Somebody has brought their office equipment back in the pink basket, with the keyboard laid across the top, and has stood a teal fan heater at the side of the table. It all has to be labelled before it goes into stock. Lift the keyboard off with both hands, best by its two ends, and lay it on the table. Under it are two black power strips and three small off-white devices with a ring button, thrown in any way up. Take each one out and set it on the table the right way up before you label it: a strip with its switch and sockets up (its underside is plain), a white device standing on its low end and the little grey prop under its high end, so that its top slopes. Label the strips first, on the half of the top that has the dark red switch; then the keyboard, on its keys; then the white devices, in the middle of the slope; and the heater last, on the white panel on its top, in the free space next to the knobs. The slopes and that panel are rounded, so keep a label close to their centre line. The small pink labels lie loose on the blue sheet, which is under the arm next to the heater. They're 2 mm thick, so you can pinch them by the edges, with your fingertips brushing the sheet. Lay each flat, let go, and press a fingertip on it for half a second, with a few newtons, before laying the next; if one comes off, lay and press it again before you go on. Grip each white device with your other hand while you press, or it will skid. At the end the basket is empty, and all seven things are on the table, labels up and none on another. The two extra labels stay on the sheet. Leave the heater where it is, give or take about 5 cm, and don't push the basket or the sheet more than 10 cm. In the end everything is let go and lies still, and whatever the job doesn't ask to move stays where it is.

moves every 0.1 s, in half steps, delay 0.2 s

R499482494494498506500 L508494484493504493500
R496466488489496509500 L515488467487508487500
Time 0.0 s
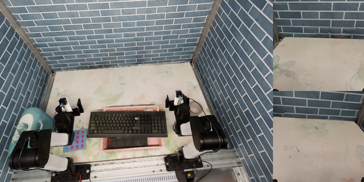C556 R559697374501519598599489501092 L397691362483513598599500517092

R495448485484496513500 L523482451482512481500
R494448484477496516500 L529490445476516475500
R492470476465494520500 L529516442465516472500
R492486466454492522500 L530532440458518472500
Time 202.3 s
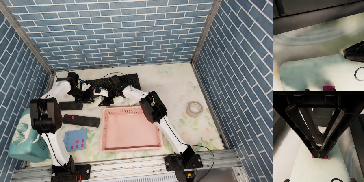C556 R433713372415551484482501598065 L423711371542591508591458501023

L502528487492502502500
L502528487492502502500
L502528487492502502500
L502528487492502502500
L502528487492502502500
L502528487492502502500
L498516492494500501500
L492504497499498502500
L486490496
L480476494
L469448492
L458420491
L457392489504502498500
L466374482504504493500
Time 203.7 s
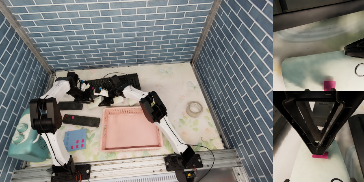C556 R433713372415551484482501598065 L421709370542591507591458503023

L484400477504504493500
L498426477504506493500
L506452480503506495500
L506462487503504495500
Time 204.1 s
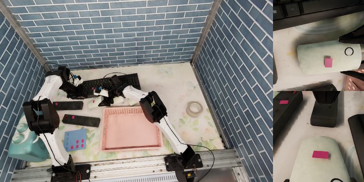C556 R433713372415551484482501598065 L415698371542591507591458504023

L503462495508504496500
L503462499509502497500
L502466504509502497500
L501472503509502497500
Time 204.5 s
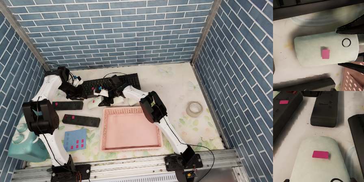C556 R433713372415551484482501598065 L416696368543590504590457503023

L501484503
hold
L500504500
L500506500
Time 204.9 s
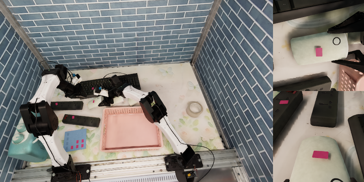C556 R433713372415551484482501598065 L416692369544589508590456500023

L498506499
L498506499
L500506500
L500506500
L500506500
L500506500
L500506500
L505530503498498503500
L510556507
L512572508497498505500
L510570514500498507500
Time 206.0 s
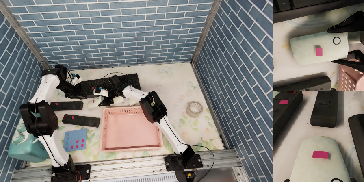C556 R433713372415551484482501598065 L416693368544589508589455501023

L508560520502498508500
L505546518502498508500
L505544515500496507500
L505544511497496508500
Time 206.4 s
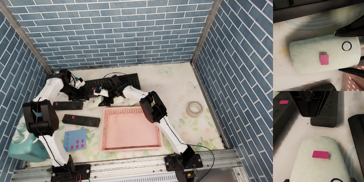C556 R433713372415551484482501598065 L418701368544589508590456500023

L507546507496496507500
L506538506494498506500
L504538505494498506500
L503538502494498506500
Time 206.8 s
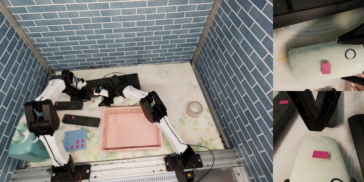C556 R433713372415551484482501598065 L419704370543590509590457500023

L505540503495498504500
L506542502494498506500
L506540502494496506500
L504534501494496506500
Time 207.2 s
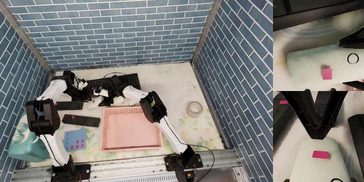C556 R433713372415551484482501598065 L420706370543590509590457500023

L502528501495498504500
L499524502495498504500
L498524499494498506500
L498524499494498506500
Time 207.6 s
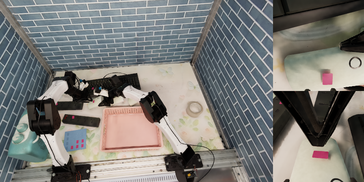C556 R433713372415551484482501598065 L421707370543590509590457500023

L498520499495498504500
L498514499
L498506499
hold
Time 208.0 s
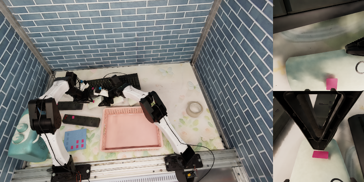C556 R433713372415551484482501598065 L421710370542591508591458501023

hold
hold
L506508499
L507514500
L507514500
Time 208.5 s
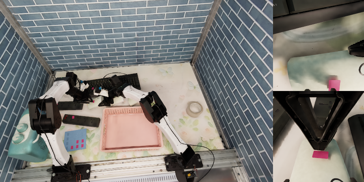C556 R433713372415551484482501598065 L420711370541591508591459502023

L507514500
L507514497497500501500
L507516497
L509520494496502499500
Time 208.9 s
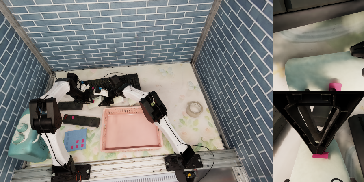C556 R433713372415551484482501598065 L421712370541591507591459502023

L510524492494502501500
L510526492494504501500
L510526492494504501500
L510526492494504501500
L510526492494504501500
L510526492494502501500
L510526492494502501500
L510526492494504501500
L510526492494504501500
L510526492494504501500
L510526492494504501500
L510526492494504501500
L510526492494504501500
L510526492494504501500
L510526492494504501500
L510526492494504501500
L510526492494504501500
L505514496497502501500
L502502501502500501500
L494488501
L488476500
R500500500500500500524 L476450496
R500500500500500500524 L464424496
R498498499500500500515 L462412475
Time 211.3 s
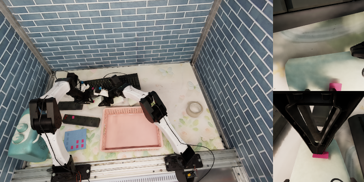C556 R433713372415551484483501598069 L421712370541591507591459503023

R498494499 L461414450504502505500
R498494499 L475432447
R509474501 L489448430501502510500
R519454503 L495468420500502514500
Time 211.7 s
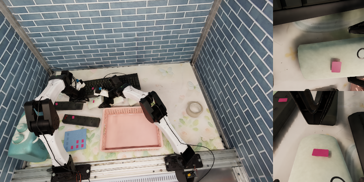C556 R433714373416552485483502599088 L416704367540591507591460505023

R530436505 L495482406498500518500
R538412508 L495480410501496520500
R540390512504498508500 L496478418505496522500
R542380516506498509500 L497482421505494522500
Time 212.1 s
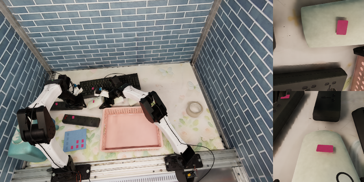C556 R435714371417554483483505598088 L415702354535594503594465506023

R554390516504498508500 L494486422503494524500
R563404513504498505500 L493488419503492524500
R569412512504498505500 L492490421502492523500
R582426511506500502500 L492490421502490523500
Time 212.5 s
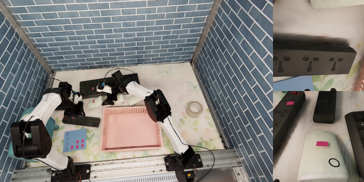C556 R441705373418554484484504599088 L416702339525597501597475508023

R591442507505500496500 L492490421502490523500
R597456506504500493500 L493492416499490523500
R570462506505500496500 L492492440501492517500
R572468504506500494500 L490492438498492518500
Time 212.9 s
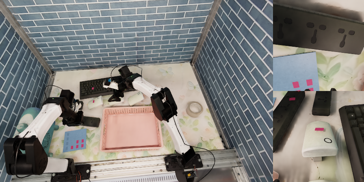C556 R453699376419557486486504599088 L416702326514599501598485510023

R578470506507500493500 L490496431497490519500
R588468508507502490500 L492496418497492519500
R574466508508502491500 L490494431498492518500
R568464509509502494500 L489492459500492512500
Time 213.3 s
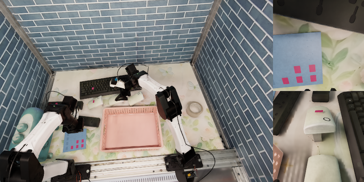C556 R464699377422561486487505599088 L417702316507600500599494512023

R560470504507502493500 L489492481499492509500
R555472500506502494500 L491494489499494504500
R548472500506500494500 L492494490
R542470501507500497500 L494492491
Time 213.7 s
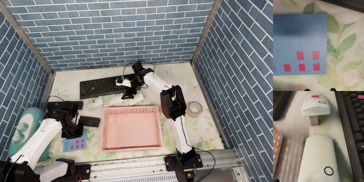C556 R474698379424565489489504599088 L417702310502600499599498514023

R538468504507502497500 L494494491
R534466503507502497500 L494494494
R531464501506502499500 L496494495
R529466503506500499500 L497496498
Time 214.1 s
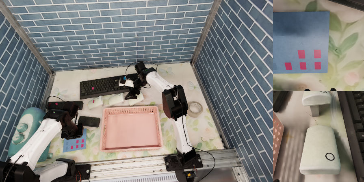C556 R478699379427567489489504599088 L416702310501600499599499515023

R531466504506502499500
R527466503507502500500
R519464503506502502500
R514464500506500502500
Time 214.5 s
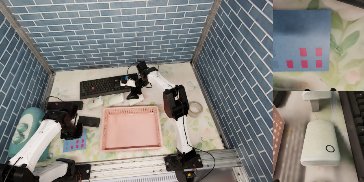C556 R481699380428569489490504599088 L416701309500600499599500515023

R512466500505500503500
R512466500505500503500
R511466502505500503500
R509468501505500503500
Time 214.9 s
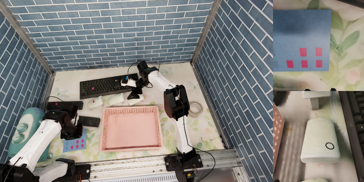C556 R482699380428569490490504599088 L416701309500600499599500515023

R504474501
R500484500
R497494501
R496498502
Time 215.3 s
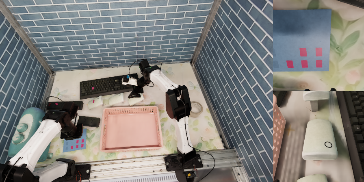C556 R484695380428569491490502599088 L416701309500600499599500515023

R496498502
hold
R497504501
R498504499
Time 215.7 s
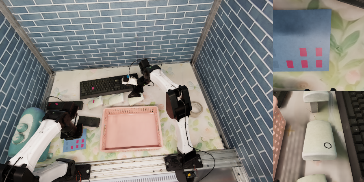C556 R484694380428569492490501599088 L416701309500600499599500515023

R497504501
R498504499
R498504499
R497504501
R482526498498500513500 L501530503
R464548496498502525500 L501560503
R468548494496502521500 L500558500
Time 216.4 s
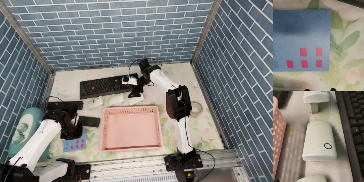C556 R483694380427568491489501599088 L416702309500600499599500515023

R460544500498502528500 L498568499
R445536507503502535500 L499572509
R445546500500500529500 L499580504
R450546496500500519500 L499574504
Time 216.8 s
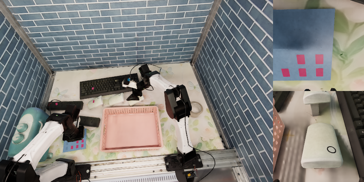C556 R480702379420560491491503600088 L416710309500600499599500515023

R454540501501500510500 L499546509
R462544499 L499526509
R473542497 L498514506
R477548495 L498512499
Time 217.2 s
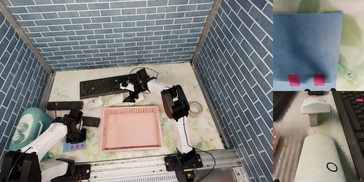C556 R474705379415551492490500599088 L416719309500600499599500515023

R481548492 L498512492
R481550492 L498512489
R485548490494502498500 L496510488
R489542491495502497500 L498512492
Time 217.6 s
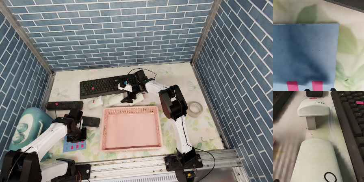C556 R471708379414550492490499599088 L416719310501600501599499515023

R496538492495502497500 L499514497
R497534493495502497500 L500518500
R497534493493502496500 L500518500
R498536492493500496500 L501512503
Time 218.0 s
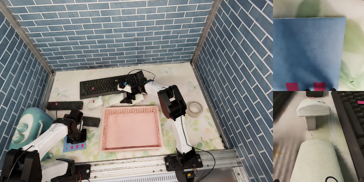C556 R469709379413549492490499599088 L415722309501600499599500515023

R498532492493500496500 L500510500
R498522492 L501508498
R499508497 L500508500
L500510500
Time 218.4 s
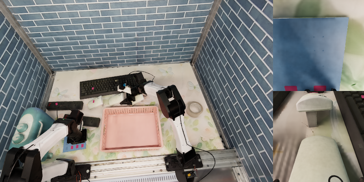C556 R469713378414550490490502599088 L415722309500600498599500515023

R501498506 L500508500
R501498506 L501508498
R499498504 L501508498
R499498504 L500508500
R501498503 L500508500
R501496503 L500508500
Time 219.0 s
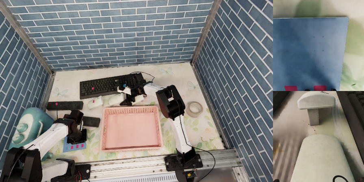C556 R469714378414551490490503599088 L415722309500600498599500515023

R501496503 L501508498
R501496503 L500508500
R501496503 L500508500
R501496503 L500506500500500500485
R501496503 L501504498500500500485
L501506498500500500492
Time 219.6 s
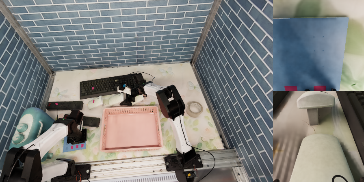C556 R469714378414551490490502599088 L415722309500600499599500515020

L501506496
L501506496
L501506496
R500500500500500500470 L502492497
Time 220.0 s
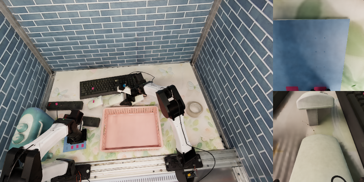C556 R469713378414551491490502599088 L415722309500600499599500515011

R501500498500500500470 L501480498
R501500498500500500484 L502450501
R501500498500500500494 L504420508
R501500498500500500494 L507404512
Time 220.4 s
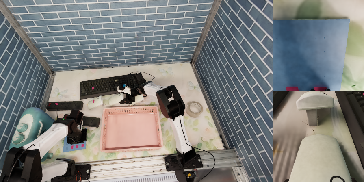C556 R469713378414551491490502599065 L415722309500600499599500515011

R501500498500500500493 L516410527503502495500
L525424531498504492500
R501500498500500500504 L532430543496504488500
L541438554497506486500
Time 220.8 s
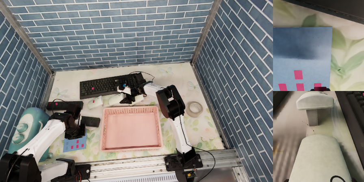C556 R469713378414551491490502599065 L416710314501600502599499515011

R501500498500500500490 L548444558499508483500
L551446560500510478500
R501500498500500500504 L538460540499508483500
L539462543500508481500
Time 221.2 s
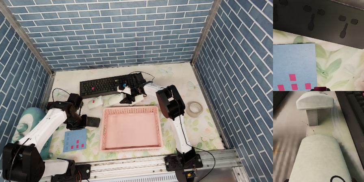C556 R469713378414551491490502599065 L420702324505600502599495513011

L543462547500510481500
R501500498500500500490 L551456565502510479500
L556458575504510479500
R501500498500500500504 L559462575504512476500
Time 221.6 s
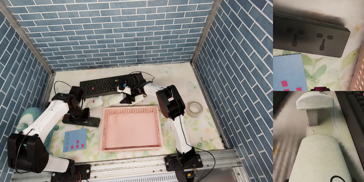C556 R469713378414551491490502599065 L425698333512599502599488510011

L559466570504512476500
L561470571502512475500
R501500498498500499490 L561470571504512476500
L561472574504512476500
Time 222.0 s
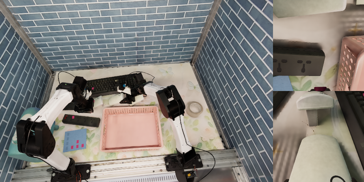C556 R469713378414550491490501600065 L431695346520598504598480506011

R500500500498500499504 L562476572502512475500
L564480573502512475500
L561482567501512477500
R500500500500500500490 L550482545500510481500
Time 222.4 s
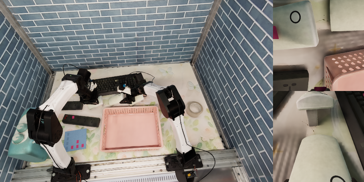C556 R469713378414550491490501600065 L437694358528596505596472502011

L545482534500510481500
R500500500500500500504 L540482526501508484500
L541482529501508484500
L537486527500508486500
